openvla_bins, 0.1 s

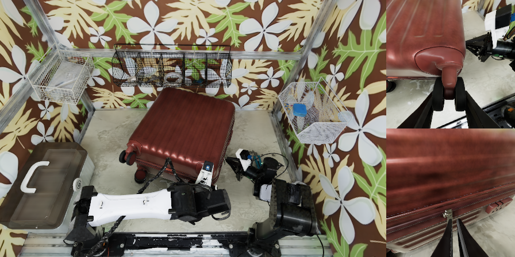R 162 145 884, -76 -39 51, 64 -60 49, 7. L 40 209 716, 21 -11 97, 95 28 -17, 46. Camera 899, 1 -62 -79

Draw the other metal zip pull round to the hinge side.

131 122 134 128 127 128 5 128 128 128 128 128 128 103
